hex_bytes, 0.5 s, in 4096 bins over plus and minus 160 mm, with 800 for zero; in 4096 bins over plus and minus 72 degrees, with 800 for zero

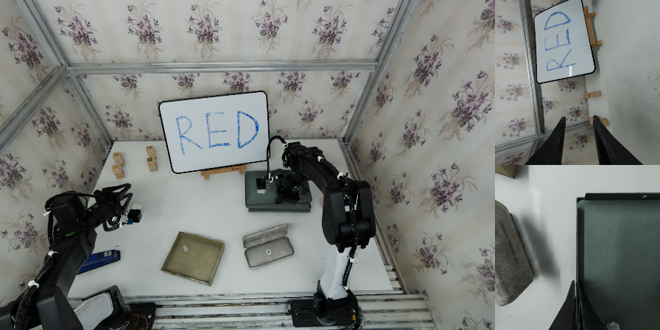R 112 774 493, -34 94 -1, -4 0 100, 2. L -385 672 463, 39 27 88, -9 96 -26, 34. Camera 863, 0 76 65, 100 0 0

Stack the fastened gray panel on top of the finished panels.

8627B36CC8337F181BB17800800800800800800A12
